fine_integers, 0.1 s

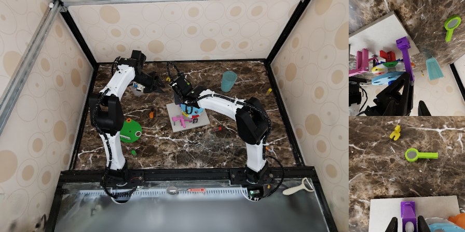R 403 11 121, 64 11 -76, 19 -98 2, 25. L 407 110 170, 4 -68 -73, 96 -16 21, 27. Camera -150 43 923, 47 1 -88, -2 -100 -2
40297,1067,12117,-28823,-2869,-10742,2530,40658,10958,17042,19448,15129,-5562,2689

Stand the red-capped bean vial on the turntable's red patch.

40386,1154,12249,-28761,-2797,-10796,2488,40656,10950,17063,19444,15121,-5564,2644
